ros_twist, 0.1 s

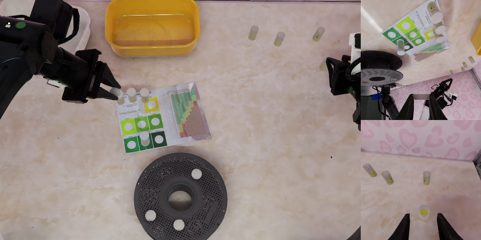R 508 -412 81, 88 17 -45, 18 -98 -1, 38. L 375 115 178, 1 -61 -79, 95 -23 19, 21. Camera 20 -6 877, 38 -2 -92, -1 -100 2

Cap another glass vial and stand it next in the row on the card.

right_twist: {linear: {x: 0.009, y: -0.013, z: -0.020}, angular: {x: -0.05, y: -0.05, z: -0.03}}
right_gripper: {position: 0.038}
left_twist: {linear: {x: 0.000, y: 0.000, z: 0.000}, angular: {x: -0.02, y: 0.05, z: 0.00}}
left_gripper: {position: 0.000}
